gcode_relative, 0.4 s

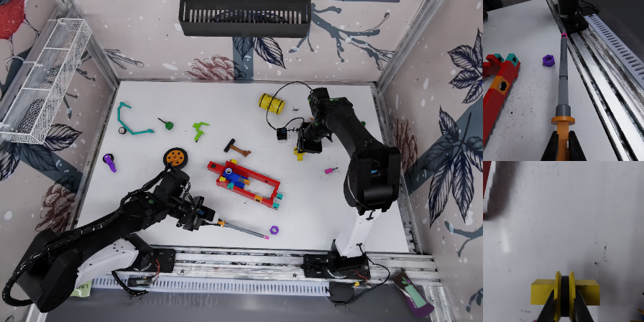R 372 -202 85, 3 24 -97, 100 -2 3, 15. L 107 69 87, -16 -84 -52, -96 26 -12, 10. Camera -100 -22 908, 45 3 -89, 4 -100 -1

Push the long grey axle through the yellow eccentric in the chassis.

T1 G91 G1 X-16.3 Y24.9 Z21.0 A1.5 B-0.9 C-3.5 S0.0
T2 G91 G1 X-12.7 Y-7.7 Z43.3 A-0.2 B0.4 C10.9 S0.0
